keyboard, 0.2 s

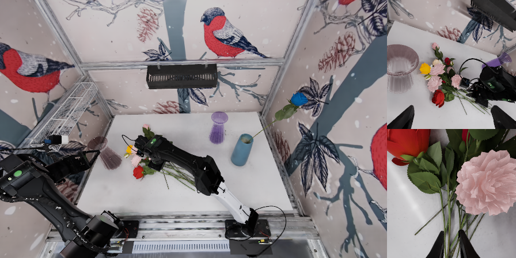R -194 770 399, -9 98 18, 35 -14 93, 21. L -422 535 322, 32 47 82, 88 -46 -9, 94. Camera 871, -2 77 64, 100 2 0

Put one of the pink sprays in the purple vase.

R> d2 f2 w1 x1 L> a1 f1
